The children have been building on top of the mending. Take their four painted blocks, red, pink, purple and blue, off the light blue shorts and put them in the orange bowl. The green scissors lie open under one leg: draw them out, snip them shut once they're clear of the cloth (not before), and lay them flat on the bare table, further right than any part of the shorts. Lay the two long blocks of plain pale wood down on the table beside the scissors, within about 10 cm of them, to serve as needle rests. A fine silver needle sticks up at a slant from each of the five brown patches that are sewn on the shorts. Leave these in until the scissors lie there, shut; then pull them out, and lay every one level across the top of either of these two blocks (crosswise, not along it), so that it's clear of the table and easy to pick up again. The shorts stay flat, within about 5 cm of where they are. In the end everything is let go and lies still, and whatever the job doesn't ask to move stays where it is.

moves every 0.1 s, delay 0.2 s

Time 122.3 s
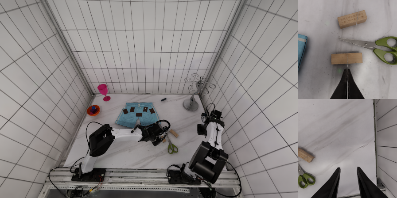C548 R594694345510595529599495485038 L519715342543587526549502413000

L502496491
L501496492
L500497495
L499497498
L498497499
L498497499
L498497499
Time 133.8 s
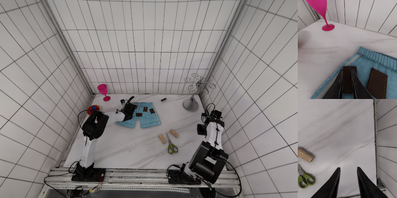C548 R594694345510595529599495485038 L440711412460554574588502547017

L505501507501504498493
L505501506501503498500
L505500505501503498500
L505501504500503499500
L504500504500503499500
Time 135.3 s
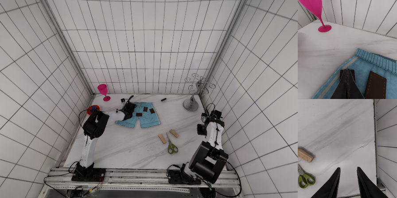C548 R594694345510595529599495485038 L441711415463554576590500544000

L494479507
L496471501
L507471489496505503500
L517470481495509503500
L527472473495513503500
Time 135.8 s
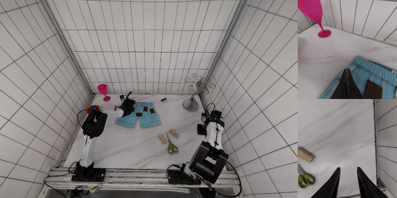C548 R594694345510595529599495485038 L440706420464554576590499544000

L534478468494515503500
L537488463492517504500
L535496462491518504500
L532498462490517504500
L532495463491517504500
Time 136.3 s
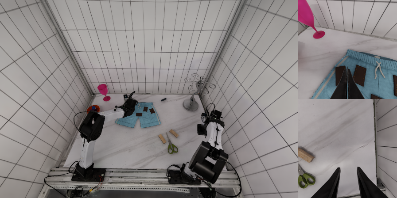C548 R594694345510595529599495485038 L450700413474559577596504529000

L533492464492517504500
L533492463492518504500
L532493462492518504500
L531494462492518504500
L531494462492518504500
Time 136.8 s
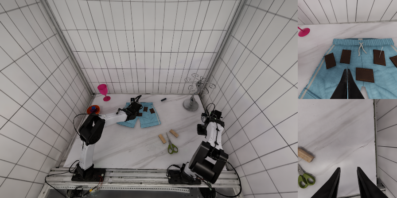C548 R594694345510595529599495485038 L464702402489566574599509507000

L531494461491518504500
L531494462491517504500
L532491463492517503500
L533487465493517502500
L534487465493518502500
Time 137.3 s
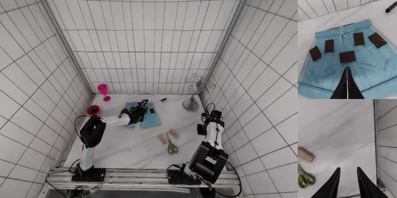C548 R594694345510595529599495485038 L479705389502575566597513481000

L533489465493518503500
L533491465493518503500
L533494464492518503500
L532498464491518504500
L531503463491518505500
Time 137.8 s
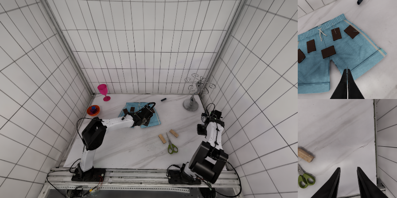C548 R594694345510595529599495485038 L492702379514580559591512461000

L530507462490518506500
L529509461490518507500
L529507461490518507500
L529506462490518506500
L528505461490518506500
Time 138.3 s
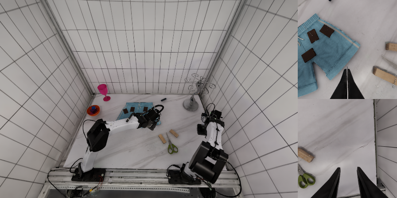C548 R594694345510595529599495485038 L506702368524585547581509441000

L527506461490518506500
L527507460490518507500
L526509459490519507500
L523510461491518507500
L513510468492514507500
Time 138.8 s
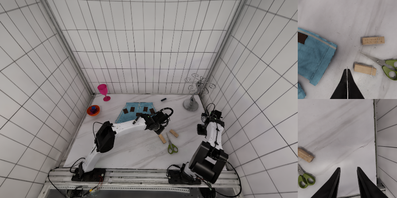C548 R594694345510595529599495485038 L521702357530590532566505425000

L508513474493511506500
L504515478495509506500
L504516480495507505500
L504513482496506504500
L503511485497505503500
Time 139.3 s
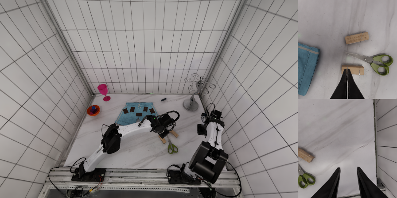C548 R594694345510595529599495485038 L528706349531593521554501416000

L500510488498503503500
L499510490499502502500
L499512491
L499514491499502502500
L498515491499502502500
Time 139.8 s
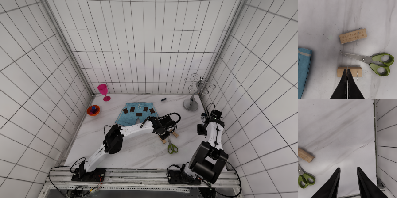C548 R594694345510595529599495485038 L529709348530593519551501414000

L499512491499502502500
L498511491499502503500
L498508491
L498507491
L498506491
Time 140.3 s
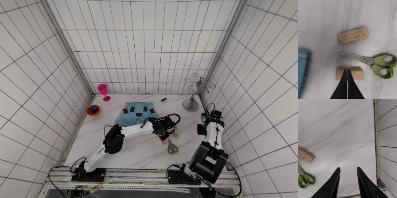C548 R594694345510595529599495485038 L529711348530593519551501414000

L498506491
L498506492
L497506494
L497504497
L497503500
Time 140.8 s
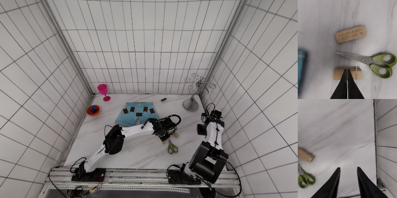C548 R594694345510595529599495485038 L530712346530594518550501413000

L498501500
L498501500
L498501500
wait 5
L500499501500500499514
L500499501500500499510
L501499501500500499507
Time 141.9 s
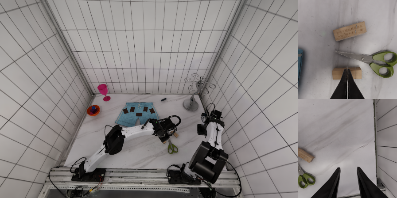C548 R594694345510595529599495485038 L529713345528594517549501413001

L503495502
L503495502
L503495502
L504495501
L502483501
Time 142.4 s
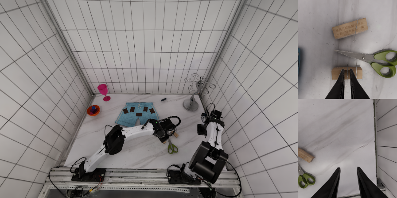C548 R594694345510595529599495485038 L528714345528595517549501413010

L501471500
L495467512502496497507
L488470522504492496507
L478480532506488495505
L474482542508484493500
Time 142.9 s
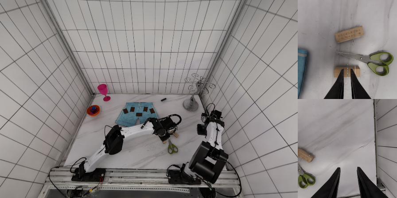C548 R594694345510595529599495485038 L529710346530594518550501413015

L475482549510482490500
L481480551512482488500
L483480550513482487500
L484479549514482487500
L484479550514482487500
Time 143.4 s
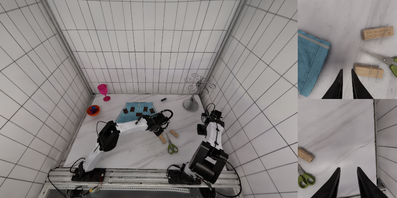C548 R594694345510595529599495485038 L517711360529591529565504424017

L483478551514481486500
L483477552514481486500
L481477552514481487500
L481476551515481487500
L480476550515481487500
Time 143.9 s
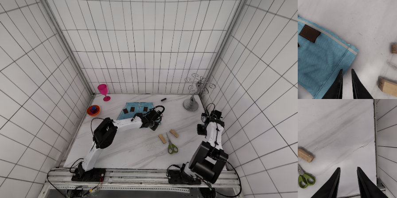C548 R594694345510595529599495485038 L510713375530585544577505437017

L479477550514481487500
L479476551515481487500
L478477551515481487500
L477482550514481488500
L483486535510486491500
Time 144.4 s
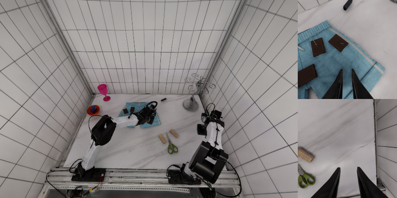C548 R594694345510595529599495485038 L502711391529575560589503454017

L484491533509487492500
L485498529508488493500
L484502529507488494500
L485505523505490496500
L486503520504490496500
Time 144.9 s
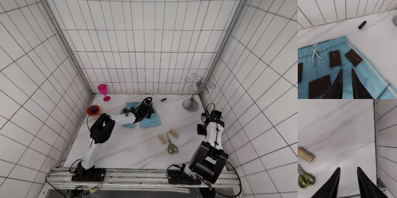C548 R594694345510595529599495485038 L496706404526564572594498467017

L488500518505491496500
L489499518505492496500
L489500518505492496500
L489501517504492497500
L490501516504492497500
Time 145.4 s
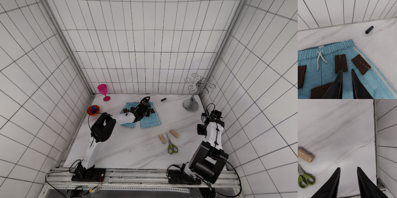C548 R594694345510595529599495485038 L493707409523561576596496474017

L491500516504493497500
L491497517504493496500
L492495515504494497500
L494494513504495497500
L496493511504495497500
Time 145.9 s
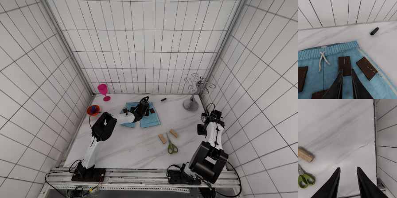C548 R594694345510595529599495485038 L491709412520559578597495478017

L497494510503496497500
L497495509503496498500
L497495509503496498500
L497496508502497498500
L497497506501497499500
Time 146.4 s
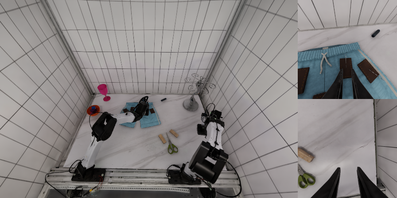C548 R594694345510595529599495485038 L490708413520558579598494480017

L498498503
hold
L500502498
L501502498
L501502498
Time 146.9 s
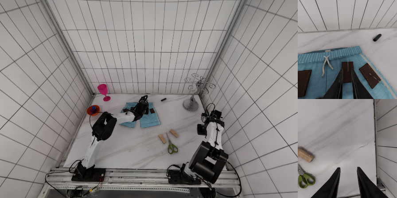C548 R594694345510595529599495485038 L489707415518556581598493483017

L501502498
L501502498
L501502498
L501502498
L501502498
L500502499
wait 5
L502503504
L504506509500502500500
L506508513
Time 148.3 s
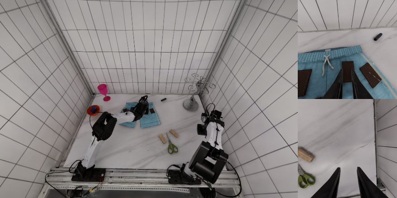C548 R594694345510595529599495485038 L489708415518557581598493483017

L506509514
L503506514
L500504512
L499502509500501500495
L499501507501501500495
